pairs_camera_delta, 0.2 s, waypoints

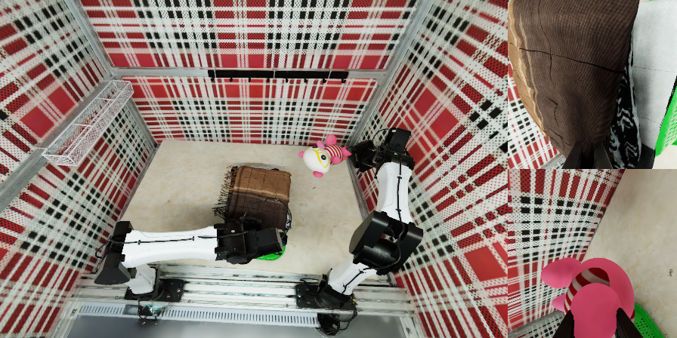R 375 -65 780, -22 -25 94, 32 89 31, 28. L -4 192 686, 14 -10 99, -11 99 11, 9. Camera 862, 0 -62 -79

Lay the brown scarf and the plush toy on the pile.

R: position x=+1 y=+0 z=+3 rotation rx=+0.0 ry=+0.2 rz=+0.0 grip=-28 | L: position x=-7 y=+1 z=+2 rotation rx=+0.4 ry=-1.8 rz=+0.9 grip=-9
